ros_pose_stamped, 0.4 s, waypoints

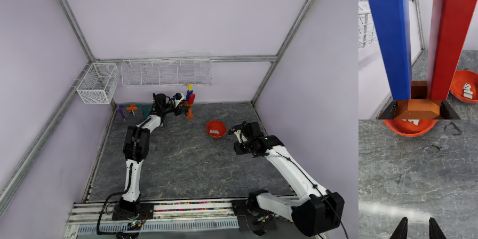R 262 -259 145, 40 7 -91, 18 -98 0, 23. L 551 9 206, 37 -92 -13, -92 -35 -16, 50. Camera -106 77 873, 63 -2 -78, -3 -100 0
right_pose: {position: {x: 0.2625, y: -0.2587, z: 0.1454}, orientation: {x: -0.974, y: -0.088, z: -0.206, w: 0.019}}
right_gripper: {position: 0.0231}
left_pose: {position: {x: 0.5513, y: 0.0088, z: 0.2055}, orientation: {x: 0.587, y: -0.469, z: 0.575, w: 0.324}}
left_gripper: {position: 0.0500}

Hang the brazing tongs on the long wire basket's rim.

right_pose: {position: {x: 0.2626, y: -0.2586, z: 0.1456}, orientation: {x: -0.974, y: -0.088, z: -0.206, w: 0.019}}
right_gripper: {position: 0.0232}
left_pose: {position: {x: 0.5713, y: 0.0091, z: 0.2063}, orientation: {x: 0.575, y: -0.470, z: 0.589, w: 0.319}}
left_gripper: {position: 0.0200}
